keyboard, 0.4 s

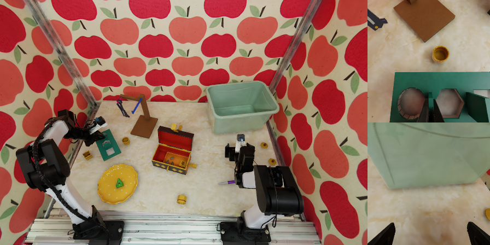R 271 807 464, 12 40 91, 99 -13 -7, 93. L -433 774 500, 49 80 35, 55 2 -83, 5. Camera 885, -1 79 61, 100 1 0

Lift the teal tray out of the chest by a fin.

L> a21 f24 w24 i1 e2 j1 x5
